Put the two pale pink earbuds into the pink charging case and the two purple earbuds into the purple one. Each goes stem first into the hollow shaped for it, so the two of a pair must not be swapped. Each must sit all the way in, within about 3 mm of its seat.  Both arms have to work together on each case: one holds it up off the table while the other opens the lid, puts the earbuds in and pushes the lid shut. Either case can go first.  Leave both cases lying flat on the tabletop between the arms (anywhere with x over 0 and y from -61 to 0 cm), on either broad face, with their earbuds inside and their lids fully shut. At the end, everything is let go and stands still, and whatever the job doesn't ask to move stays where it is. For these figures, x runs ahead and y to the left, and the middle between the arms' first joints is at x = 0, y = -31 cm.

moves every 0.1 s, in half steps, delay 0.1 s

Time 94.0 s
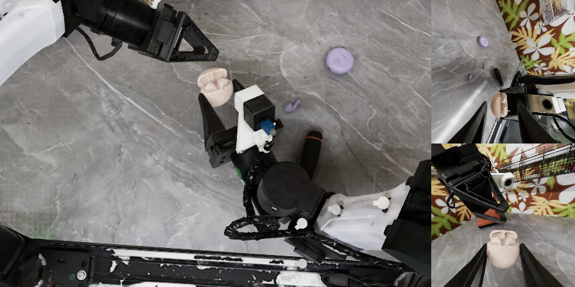C573 R504657322458499591590514541049 L501650330584552484539422451048

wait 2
R500500500500500500506 L502512496502500502500
L503520490504502504500
L508530477
L510538465
L513530459
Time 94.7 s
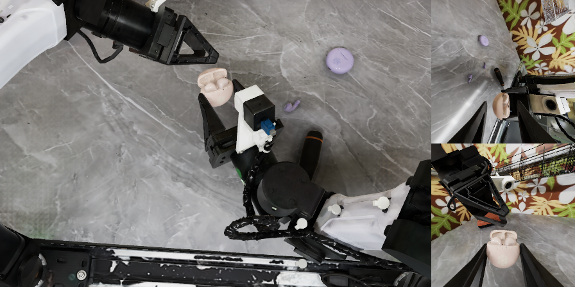C573 R504657322458499591590514541049 L501654329584552483539422452048

L513510463508498501500
L513488479512496499500
L509484489510496499500
L506484496508496499500
L504490496506496502500
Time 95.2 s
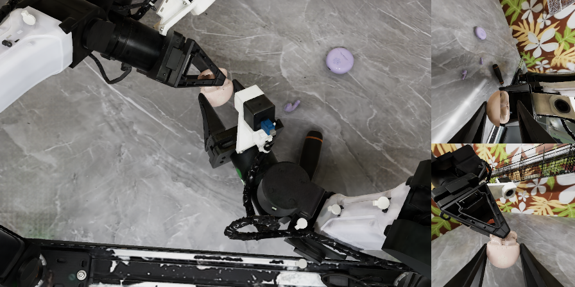C573 R504657322458499591590514541049 L503656323584552482539422451048

L504486494506498502500
L504482494506498502500
L504476494508498501500
L506470494508498501500
L506466494508498501500
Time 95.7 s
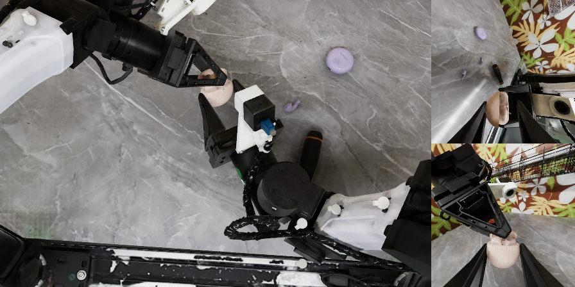C573 R504657322458499591590514541049 L503656323583553483540422452048

L508462493506498500500
L507460491506500498500
L509460487506500498500
L507462487506500498500
L507462489506500498500
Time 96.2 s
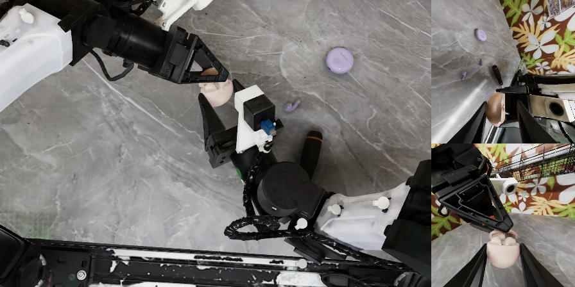C573 R504657322458499591590514541049 L504654324583553484541422452048

L504464494
L502464500
L498466502
L496470504
L498476502
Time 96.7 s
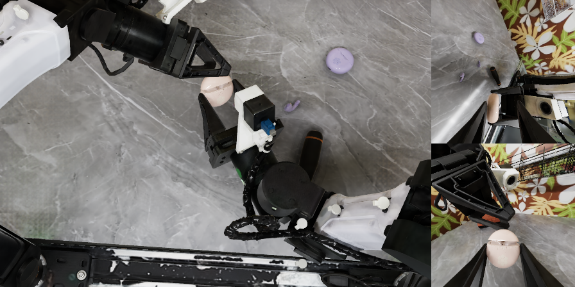C573 R504657322458499591590514541049 L505650324583553484540423451048

L498486498
L498492498
L498494498
L498494500
L498494500
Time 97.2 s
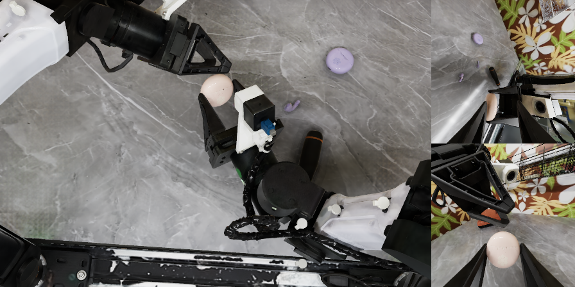C573 R504657322458499591590514541049 L505648324583553484540423451048

L498494500
L498494500
L498494500
L500494500
L500494500
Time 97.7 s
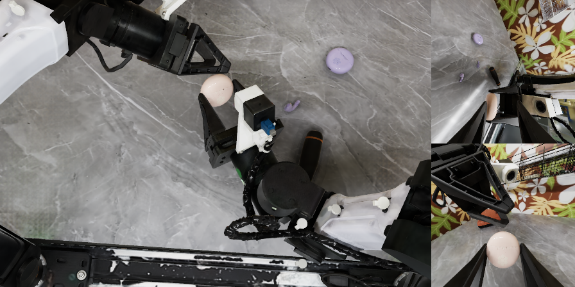C573 R504657322458499591590514541049 L505648324583553484540423450048

L500494500
L500494500
L500496498
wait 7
R500512498494498494490 L500500504504502506505
R498522496485496489490 L499498508509502509505
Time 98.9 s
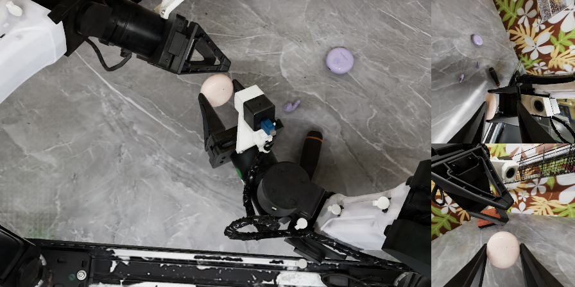C573 R504658322458500591590514541049 L505647324583553485539423450049

R497540490475496482490 L508500524519504515508
R495546484466496478490 L515510537525502520506
R486552477462496477490 L536530552530502522507
R480558471458496475490 L554552556532500526505
R486548477467498480490 L545554545523500520500
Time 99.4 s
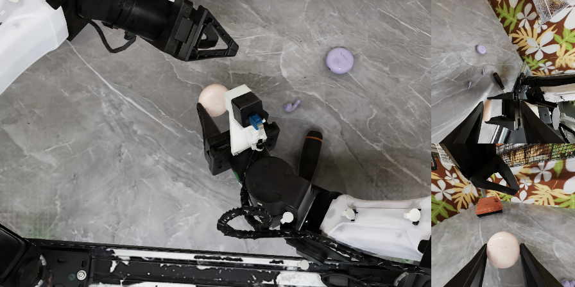C573 R502664320457518589590510541049 L507643330581558491542433439060

R486548477469500482490 L549556549525498518505
R484546477469502484490 L556554554529498514505
R480536477471502486490 L562550556531498512500
R478536477469502486490 L570560553533498512505
R480546477467504482490 L570564555533498512505
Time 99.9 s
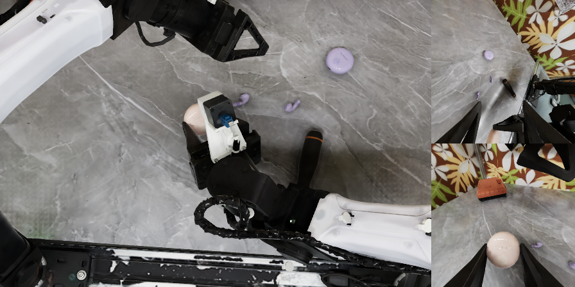C573 R497671315458539582590508542049 L517651335575566498546445430067

R480552477469504482490 L570560557533496512500
R480560473466504478490 L572564557535496510505
R482562473464506476490 L572566555535494510505
R484554475468506478490 L566562550533494508500
R484554475466508476490 L568564551535494508500
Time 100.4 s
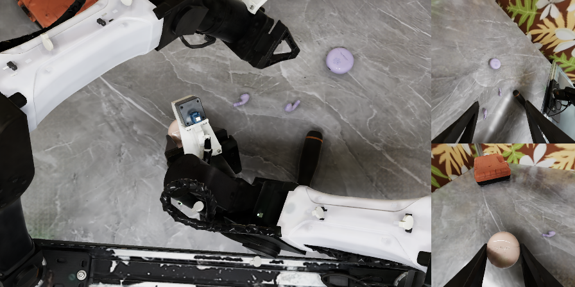C573 R490678312464557574592507539049 L529661342571570508548460422074

R488560473464508474490 L570566551539492507500
R494552478468508478490 L557552546534494506500
R499552480468508476490 L553556538534492506500
R499552480466510472490 L549556537536492506500
R493548486468510474490 L542558533534492506500
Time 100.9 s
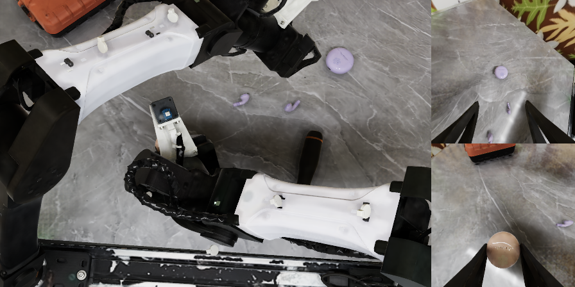C573 R485685309472571564593504536049 L537670346568571519550473418074

R499546488470510474490 L534566522531492508500
R509540489476508478490 L519568511523492510500
R510532495481508481490 L506566506517494511500
R514534499487508487490 L502556506513494509500
R516538501493506490490 L502548506509496507500
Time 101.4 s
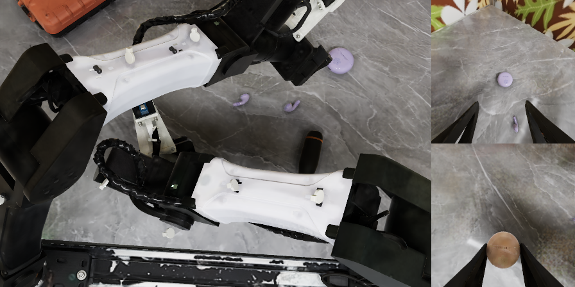C573 R480691308483583553595499532049 L543675348567568531552488415074

R518538501495504492490 L502544506506496506500
R516538501497504492490 L504542504504496506500
R516534501498504494490 L502544502502496506500
R516532501498504494490 L502546500502498506500
R518528503498504494490 L500542498500498506500
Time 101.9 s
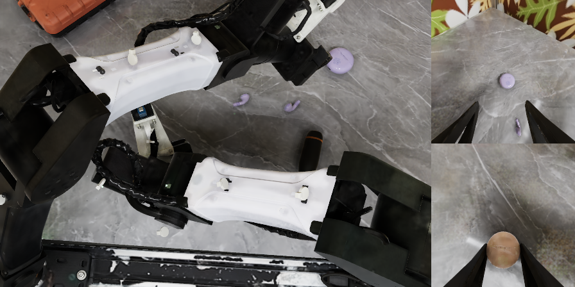C573 R480694307484584551595498532049 L543677349566567534553490416075

R518526503498504494490 L500528498
R518524501498504494514 L500506502
R520524501498504494514 L502492504
R520522501498504494510 L502490502
R522522500498504494500 L500494502
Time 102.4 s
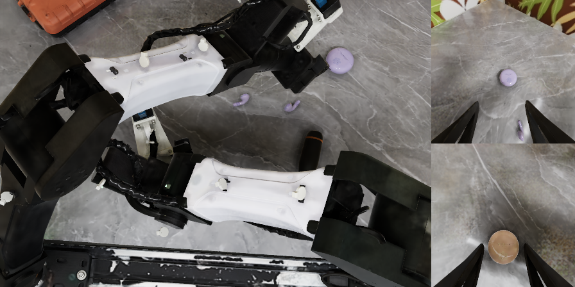C573 R480695307484584551595499532062 L543682348564569534553491416075

R518520501498502494500 L500494500
R512514501 L500494500
R506494500 L500496500
R502478500 L500494500
R502456500 L500494500
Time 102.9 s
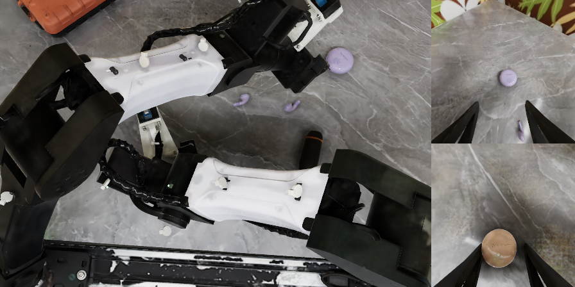C573 R482698307486585551595497530062 L543682348564569534553491416075

R502434498 L500494500
R502420496509498509500 L506490504498496506500
R498406496518494523500 L512486505497492512500
R517416485524494534500 L533504510494488522500
R530434476526492534500 L543532507490486529500
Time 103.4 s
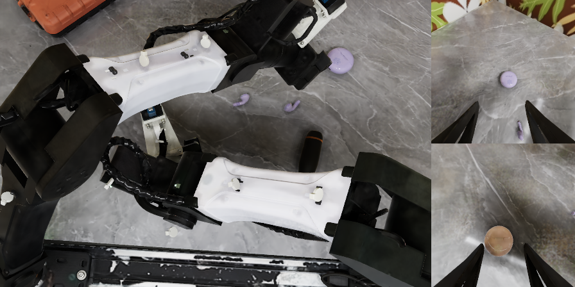C573 R485692307484584552595499530062 L545678350563569536555493416075

R519452479524494528500 L526560498486486529500
R505456486522494525500 L508576493484486529500
R497456492520494523500 L500566498486486525500
R505458492517494519500 L511542507491488519500
R505458492515496517500 L514530505495490514500
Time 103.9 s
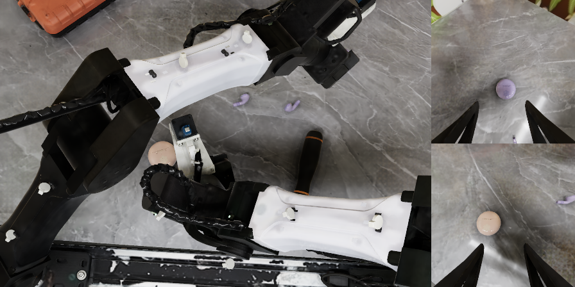C573 R493691301474578557594507533062 L553683351553577536559498419075

R496458496515496515500 L506524498495492510500
R494462498513496511500 L502530496495494510500
R494466498513496509500 L500534498495494508500
R498468498511496509500 L504536502495494508500
R500470498511498509500 L506536500495494508500
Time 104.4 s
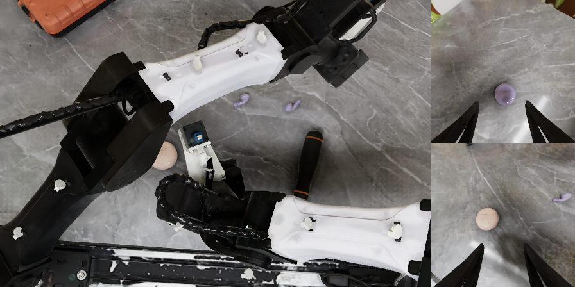C573 R495690299471576559593509535062 L556685352549578538561500420075

R500470498511498509500 L510534497494494506500
R496468498511498507500 L506530498494496506500
R492466501511498507500 L502526496494496506500
R490466503511498507500 L498522498496496504500
R490466503509498507500 L496520498496496504500
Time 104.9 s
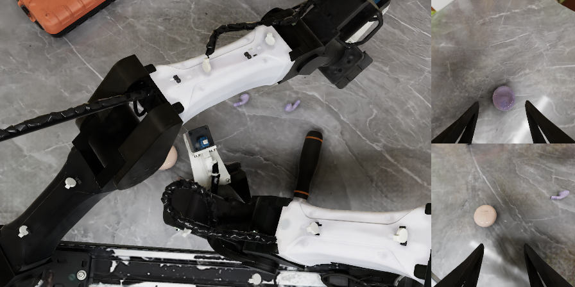C573 R496691298470575559593509535062 L558687352548579538561501421075

R490466503509498507500 L496520496496496504500
R492468503509498507500 L496520496496496504500
R492472503508498505500 L496520496496496504500
R496484502504498504500 L498516496
R498496502 L500506498
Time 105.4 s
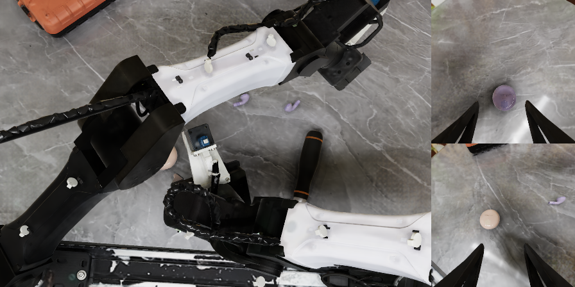C573 R495687299467572561592511536062 L557689352546581537562501422075

hold
L502492502
L502494502
hold
hold
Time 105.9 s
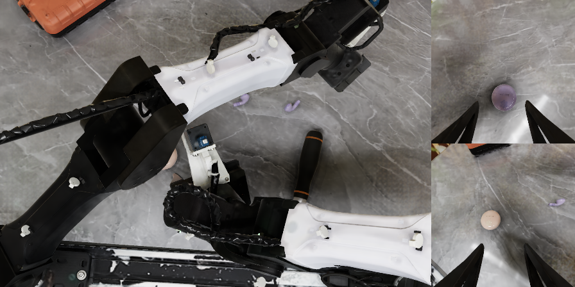C573 R495686299467571562592511537062 L557690352545581537563501422075

hold
L504506502500496498500
L506514502500492498500
L510520503500490498494
L516528503500488500494
L512530503502490498493
L504532502500494500500
L498528502
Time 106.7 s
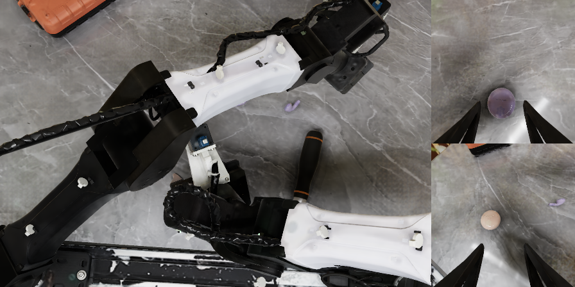C573 R495686299467571562592511537062 L559693351543581539567501425068

L496530504
L496532504
L494532502
L492530503
L492528501
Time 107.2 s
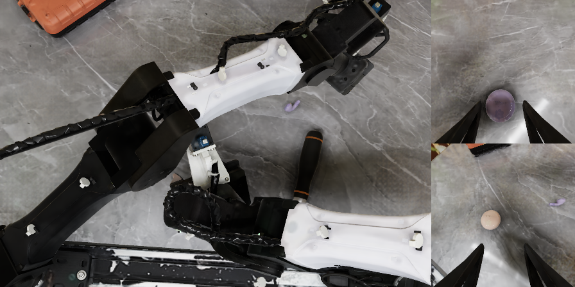C573 R495686299467571562592511537062 L560694352544581540567501426067

L492526503
L492524503
L492522503500498500460
L492522503500498500460
L492522501500498502460
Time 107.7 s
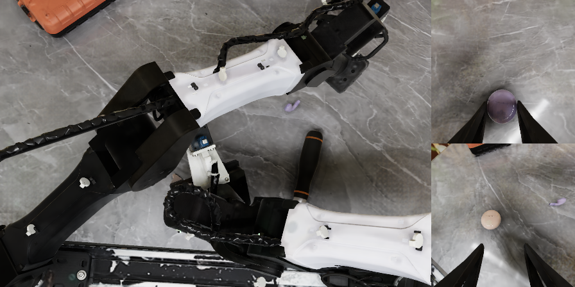C573 R495686299466572561592511537062 L560695352544580541567501426048

L488522497496498504460
L486522495496500506460
L485510493494500506490
L485498493494500506490
L485484493495500508490
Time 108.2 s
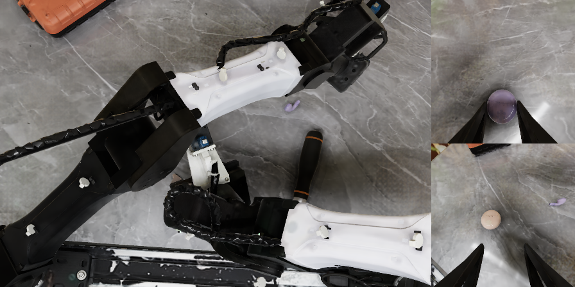C573 R495686299466572561592511537062 L561695353546578542568500426048

L487470491495500508490
L487470491494500506490
L492472495
L496472498
L498470498
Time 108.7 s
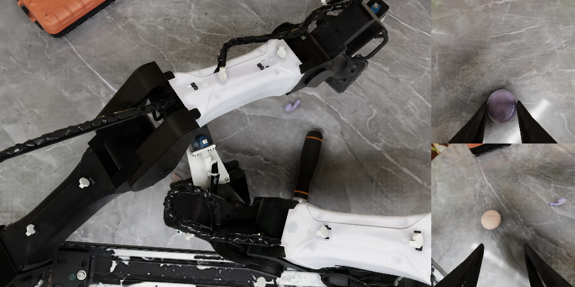C573 R495686299466572561592511537062 L560695352543580541568501426048

L498470498
L498470498
L502472500
L506472502
L508472503504502494490
L510472505504502494490
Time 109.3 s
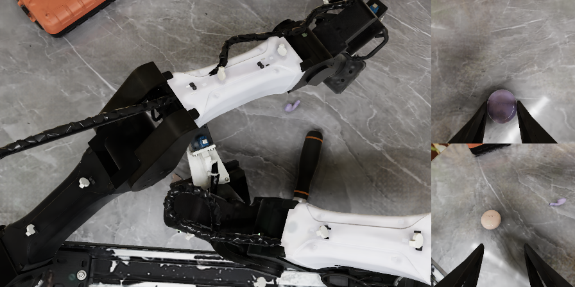C573 R495686299466572561592511537062 L558695351540583539568502427048

L510472505506502494490
L510472505506502494490
L510474505506502494490
L511476507506500494490
L510480505506500494490
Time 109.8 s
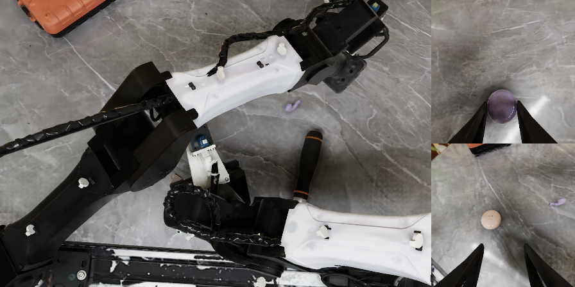C573 R495686299466572561592511537062 L558694351541583539568501426048

L508486505504500496490
L506492506
L502498504
hold
L500504502
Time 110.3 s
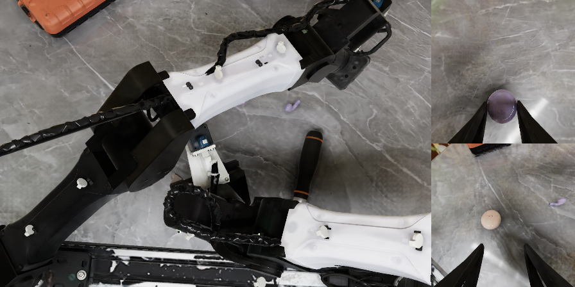C573 R495686299466572561592511537062 L559691351543581540568500426048

L498504500
L498506500
L498506500
L498506500
L498506500
L498506500
L498504500
L498522500
L498538500
L496546500
L494556496
L494552494
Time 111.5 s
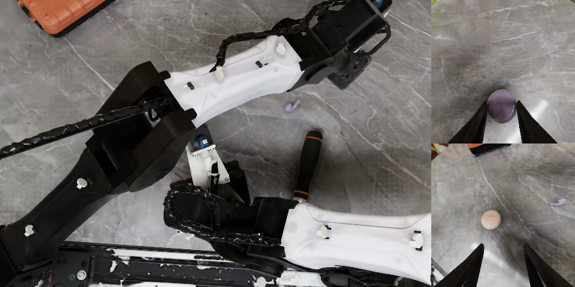C573 R495686299466572561592511537062 L560692352544580541568500426048

L494548496
L492548497496500506490
L490548495496500506490
L489550493495500508514
L487550493495500508509
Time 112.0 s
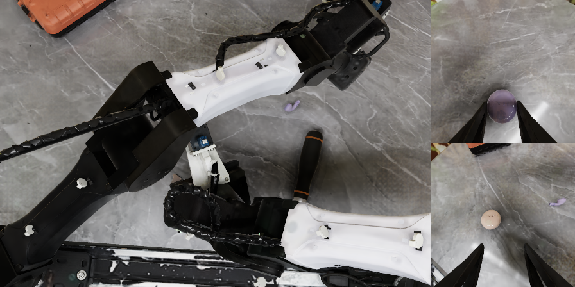C573 R495686299466572561592511537062 L561692352546579542568500426048

L489546493495500508508
L489546493495500508500
L489546493495500508500
L489544493495500508500
L489542493496500506500
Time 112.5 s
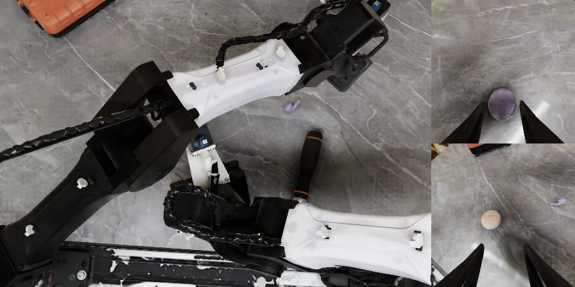C573 R495686299466572561592511537062 L560694352545579541568500426057

L492532495
L496516498
L496514498
L494514494
L491514493496500504500
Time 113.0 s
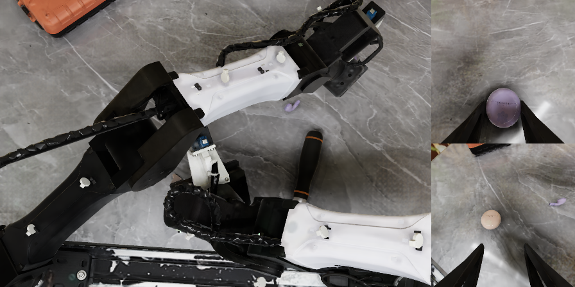C573 R495686299466572561592511537062 L560698352545579542568501427057

L491514491494500506460
L489514491494500506460
L489514491494500506460
L489514491494500506460
L489514491494500506460
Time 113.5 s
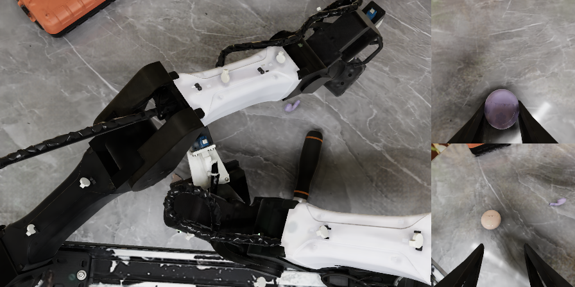C573 R495686299466572561592511537062 L560698352545579542568501427049

L489502493494500506490
L489490493494500506490
L491474493494500504490
L493458492
L498460494
L502460496
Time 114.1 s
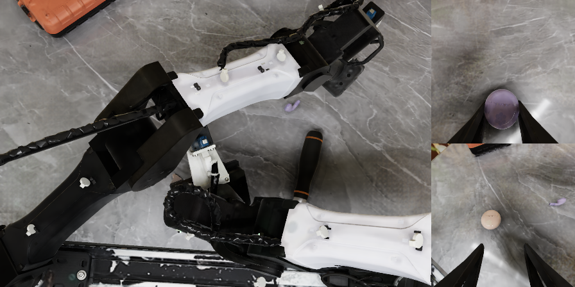C573 R495686299466572561592511537062 L558698351542581541568502427049

L506460500
L508460501
L508460501
L510460501502502494490
L510462505503500492490
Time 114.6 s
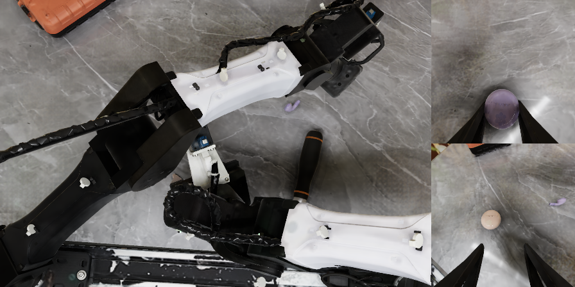C573 R495686299466572561592511537062 L557698351539583539568502427049

L512462505505500492490
L515462507505500492490
L513464509505500492490
L511468509505500492490
L509478507506500494490
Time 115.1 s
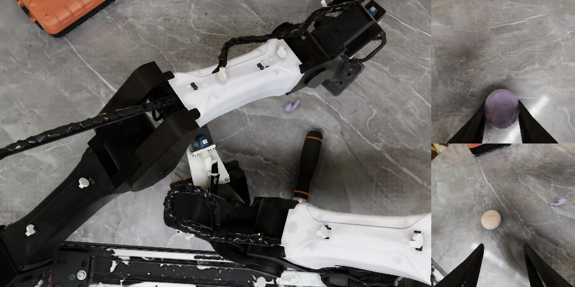C573 R495686299466572561592511537062 L558696350540583539568501426049

L508490503
L504502504
L500508502
L498510502
L498512500
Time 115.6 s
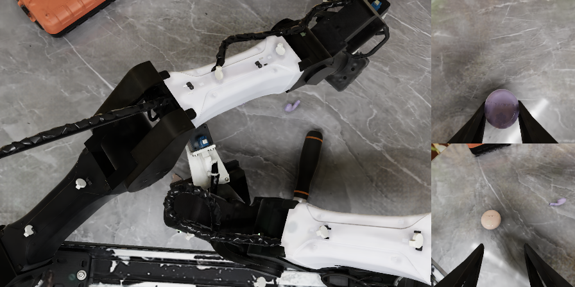C573 R495686299466572561592511537062 L559692351543581540568501426049

L496512500
L496514498
L496514498
L496514498
L496512500
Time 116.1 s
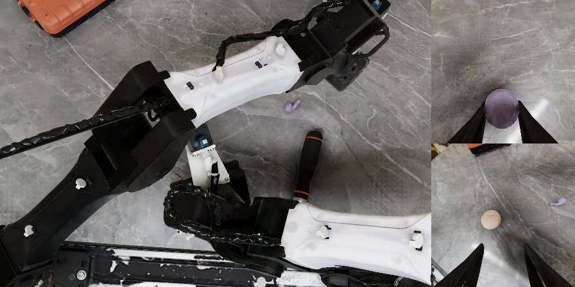C573 R495686299466572561592511537062 L559692351544580541568501426049

L496510500
L496498498
L498486498
R502498498 L502478498500508494490
R502496498500500502500 L508468497501516486490
R504490498498500504500 L514454495502528476490
R506486496496500504500 L520430499506536464490
R508476495495498508500 L514412505509538457490
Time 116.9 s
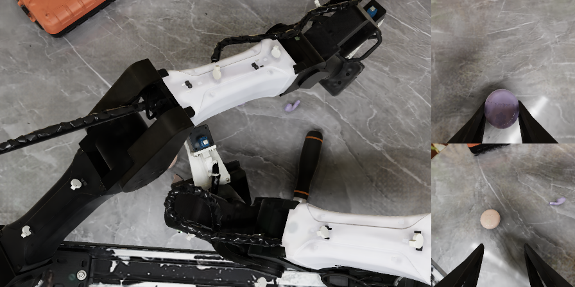C573 R495686298466572561592511537062 L558694349547580536563498422049

R512472493493498509500 L508404505511538453490
R519470491491496509494 L500406500513538453490
R525470488488494507494 L496408494513538453490
R531468488486490505493 L485410487513536451490
R533466488484486505500 L477408486515536451490
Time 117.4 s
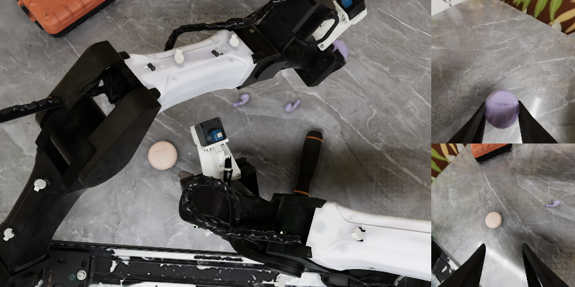C573 R497680298460571559590519538056 L553687350568568528548488413049

R537460487482480505500 L465402480519532449490
R539458483480476507500 L460396479520530446490
R529472480482478503500 L477406484519524457490
R527472482482476503500 L475408482521520458490
R529470486482472505500 L466412476521516460490
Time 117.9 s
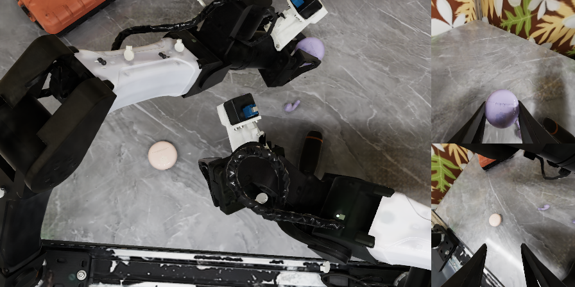C573 R504669299451571550586530541053 L543678347584550522535482408049

R525464490484474507500 L456426471518514467490
R524444500485472513500 L450424473520508467490
R518434503485468517500 L448420474522504464490
R510436501485468517500 L454428471520502469490
R511428509487468521500 L454428469522498470490
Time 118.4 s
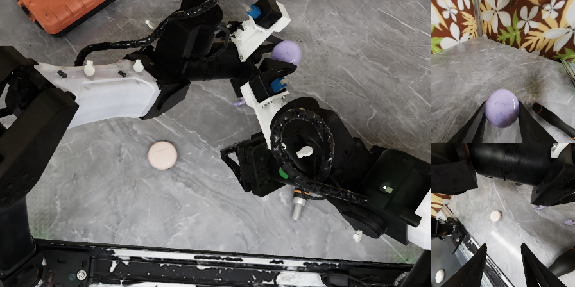C573 R512663303443572539580539545053 L531672341590537524531484406049

R511428511485464521500 L450426469524494470490
R507438508487466519500 L456434473522492474490
R507442520485466519500 L454436477524486476490
R506448522481464521500 L452438477527480478490
R501456516483468519500 L459448481523482480490
